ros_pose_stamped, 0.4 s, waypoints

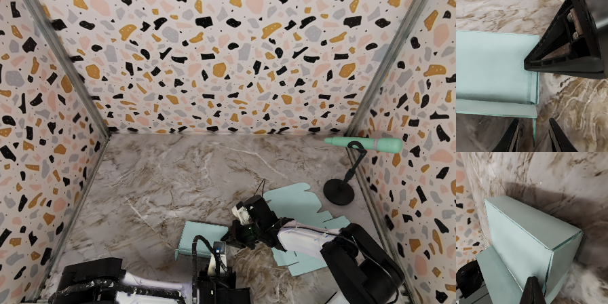R 224 -5 53, 1 77 -63, -3 -63 -77, 0. L 146 2 55, 74 -8 -67, -7 -100 4, 29. Camera -74 -29 859, 65 2 -76, 2 -100 -1
right_pose: {position: {x: 0.2244, y: -0.0054, z: 0.0526}, orientation: {x: -0.903, y: 0.016, z: 0.000, w: 0.429}}
right_gripper: {position: 0.0000}
left_pose: {position: {x: 0.1462, y: 0.0025, z: 0.0547}, orientation: {x: 0.914, y: -0.026, z: 0.404, w: 0.031}}
left_gripper: {position: 0.0293}

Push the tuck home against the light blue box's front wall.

right_pose: {position: {x: 0.2204, y: -0.0103, z: 0.0439}, orientation: {x: -0.910, y: 0.027, z: 0.011, w: 0.413}}
left_pose: {position: {x: 0.1461, y: 0.0028, z: 0.0561}, orientation: {x: 0.914, y: -0.029, z: 0.404, w: 0.028}}
left_gripper: {position: 0.0300}
